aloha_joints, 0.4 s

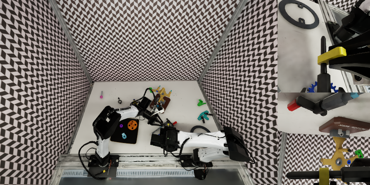R joints 77 79 50 -60 57 -96, 185 -129 142, 82 -21 -54, 19 98 -10, 10. L joints -42 110 68 -13 64 19, 211 -86 124, -43 -84 -35, -83 21 51, 33. Camera -120 56 881, 63 1 -78, 0 -100 -2
[-0.730, 1.914, 1.192, -0.224, 1.119, 0.337, 0.36, 1.336, 1.386, 0.864, -1.048, 0.992, -1.678, 0.11]

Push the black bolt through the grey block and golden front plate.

[-0.731, 1.914, 1.192, -0.224, 1.122, 0.336, 0.00, 1.335, 1.386, 0.864, -1.048, 0.992, -1.678, 0.00]
